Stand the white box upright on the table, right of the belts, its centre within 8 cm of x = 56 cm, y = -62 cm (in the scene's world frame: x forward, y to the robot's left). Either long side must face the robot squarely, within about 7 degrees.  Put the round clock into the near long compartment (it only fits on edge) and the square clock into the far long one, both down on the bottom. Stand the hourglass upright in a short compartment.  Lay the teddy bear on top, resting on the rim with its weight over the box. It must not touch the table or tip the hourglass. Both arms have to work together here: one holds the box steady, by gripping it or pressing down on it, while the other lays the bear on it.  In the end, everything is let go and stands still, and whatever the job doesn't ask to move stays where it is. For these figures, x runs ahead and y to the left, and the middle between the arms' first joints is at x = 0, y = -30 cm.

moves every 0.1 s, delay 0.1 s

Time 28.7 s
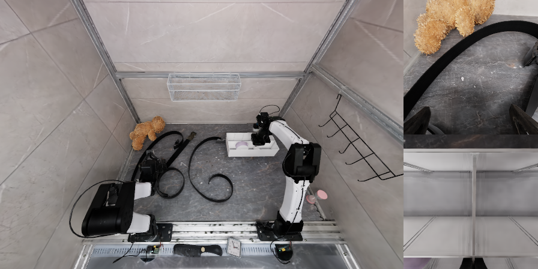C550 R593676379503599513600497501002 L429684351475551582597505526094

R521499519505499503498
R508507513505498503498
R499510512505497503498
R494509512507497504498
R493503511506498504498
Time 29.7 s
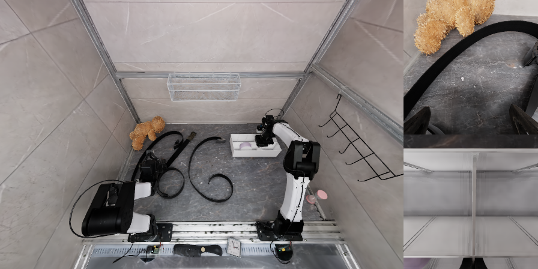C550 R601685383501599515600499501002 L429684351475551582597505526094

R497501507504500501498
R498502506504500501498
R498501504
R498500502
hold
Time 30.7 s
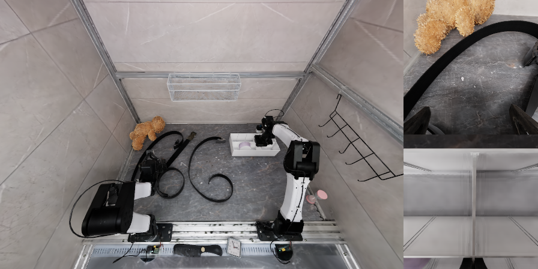C550 R601687385500598519600500501002 L429684351475551582597505526094

hold
hold
R499499499499500500535
R499499499499500500535
R500499500500500500523
hold
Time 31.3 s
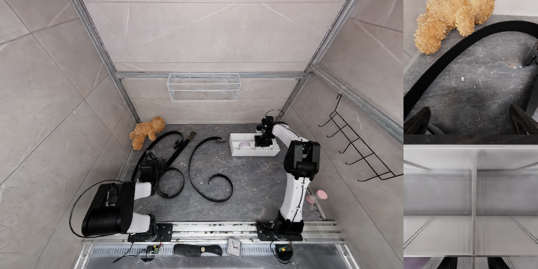C550 R601687384500598518600500501035 L429684351475551582597505526094

R500498501
hold
R500483500
R501468499
R500453499
R500443500
R500456498501500500540
R500471496500500500540
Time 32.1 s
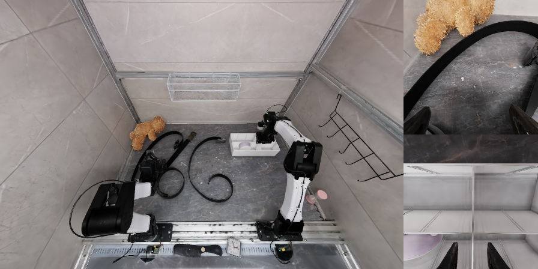C550 R601677385500598519600500502045 L429684351475551582597505526094

R500485494499500500540
R500490496500500500519
R500489499502500500511
R500489501
R500489502
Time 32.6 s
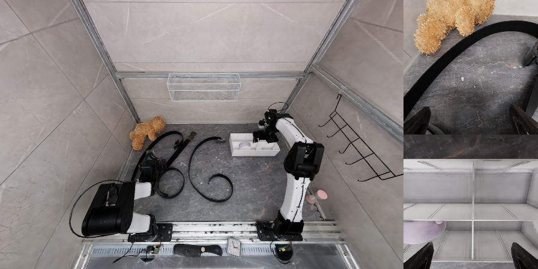C550 R600674383500599516600500502093 L429684351475551582597505526094

R500490503
R500493502
R500497502
hold
hold
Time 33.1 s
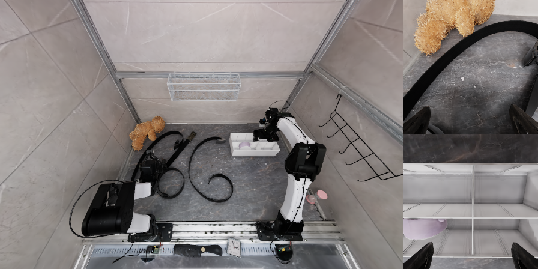C550 R600671384500598518600500502093 L429684351475551582597505526094

R497500500
R488499498500498500500
R475497495500496500500
R458496490500493500500
R442497482499490499500
R431499474499488499500
R425500468499487499500
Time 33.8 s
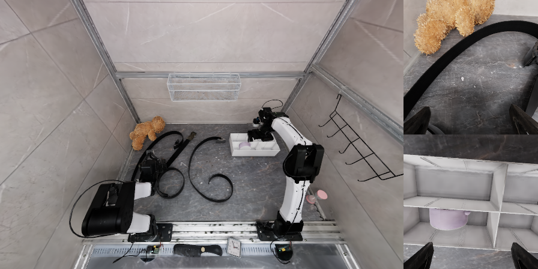C550 R587668380497598519599501510093 L429684351475551582597505526094

R422499460500487499500
R420499452500486499500
R421499442501485498500
R423500433501483498500
R429502424502483498500
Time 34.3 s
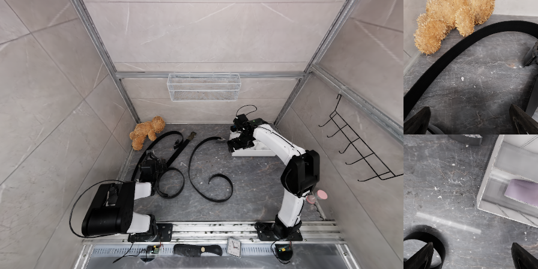C550 R552665360492598517594501535093 L429684351475551582597505526094

R437504417502483498500
R447506412502483499500
R458508408503482499500
R469510407503482499500
R480512407503482499500
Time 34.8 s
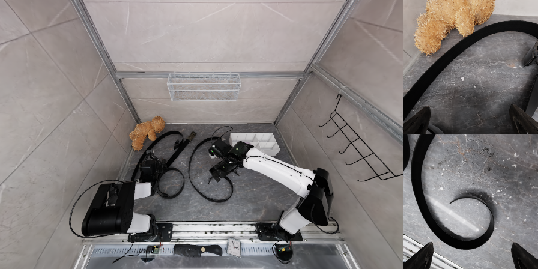C550 R526664320487598515578501563093 L429684351475551582597505526094

R490514411503483500500
R501517416503483500500
R510519422503484500500
R516520430503484500500
R520521437503485501500
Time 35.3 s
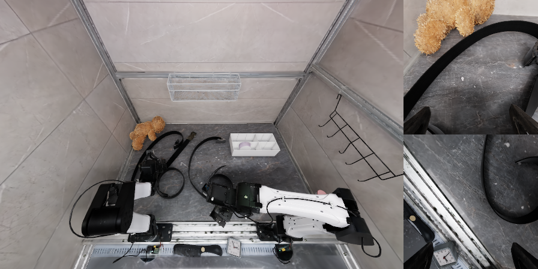C550 R524667281481598511554501584093 L429684351475551582597505526094

R524521446503486501500
R525521455503488501500
R525520463504489501500
R523520471504491501500
R521519478504492501500
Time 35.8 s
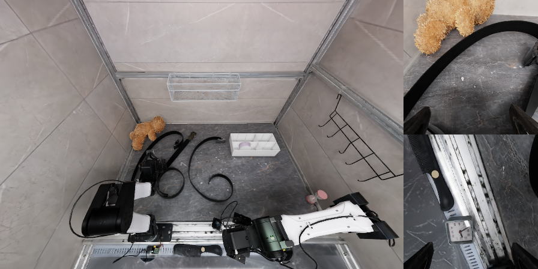C550 R535672257477597506532502595093 L429684351475551582597505526094

R517517485503495501500
R513515491503496500500
R508513496503498500500
R503511501504500500500
R501509504504501500500
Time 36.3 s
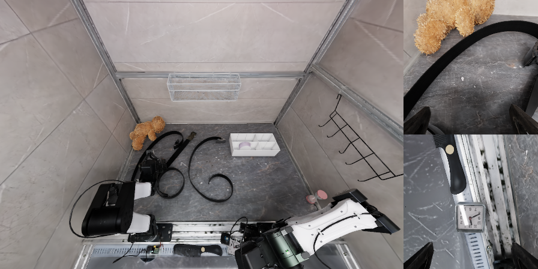C550 R542675250475597503523503597093 L429684351475551582597505526094

R500508505504501499500
R500508505504501499500
R500509505504501499500
R500508504503501499500
R500506503
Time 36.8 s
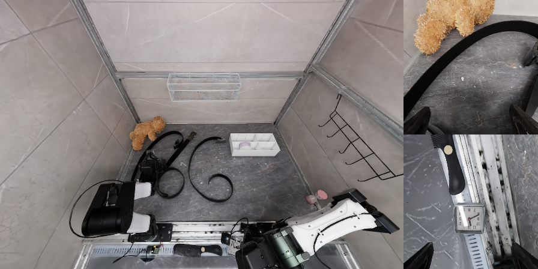C550 R542676251474597505524501597093 L429684351475551582597505526094

R500504501
hold
hold
hold
hold
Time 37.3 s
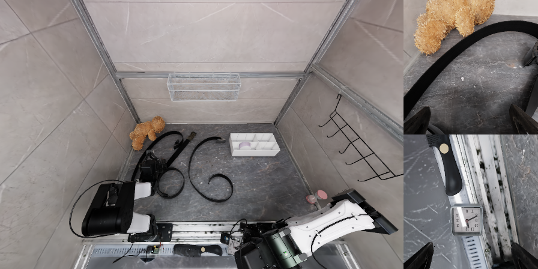C550 R542677251475597507524500597093 L429684351475551582597505526094

hold
R489509498
R478518497
R479516497
R482517498
R485516499499499503500
R489514500
